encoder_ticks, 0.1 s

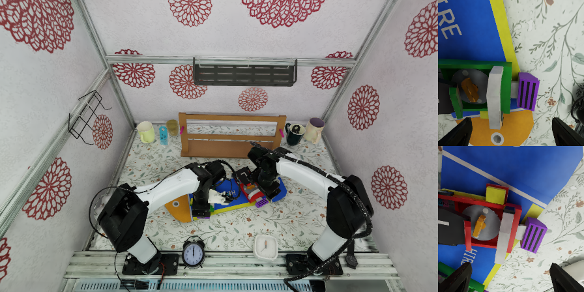R joints 33 99 75 -65 -1 84, 265 -126 103, 5 2 -100, -77 -63 -6, 85. L joints -43 92 64 -62 -1 46, 199 118 91, 3 0 -100, -100 1 -3, 86. Camera -140 60 876, 64 -1 -77, 0 -100 1
2429,3171,2899,1310,2040,3008,85,1557,3090,2773,1346,2036,2572,86

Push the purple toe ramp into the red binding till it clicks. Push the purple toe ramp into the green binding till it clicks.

2426,3195,2860,1335,2031,3121,86,1556,3116,2716,1417,2050,2601,86
